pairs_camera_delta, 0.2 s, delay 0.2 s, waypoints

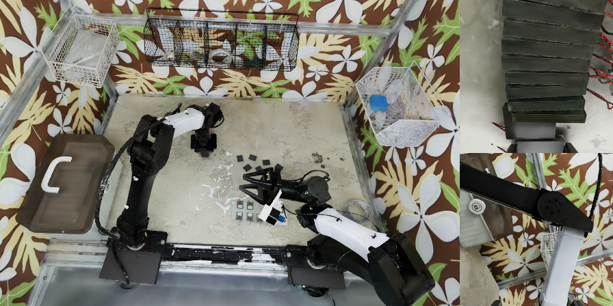R 44 85 715, -98 -17 -11, 20 -71 -68, 43. L -105 -1 1064, -2 53 85, 100 -3 4, 28. Camera 926, 2 -52 -85

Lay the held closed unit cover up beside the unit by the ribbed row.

R: position x=+1 y=-1 z=+1 rotation rx=-0.1 ry=+0.3 rz=-0.2 | L: position x=-1 y=+8 z=-3 rotation rx=-0.5 ry=+0.2 rz=+0.6 grip=-14
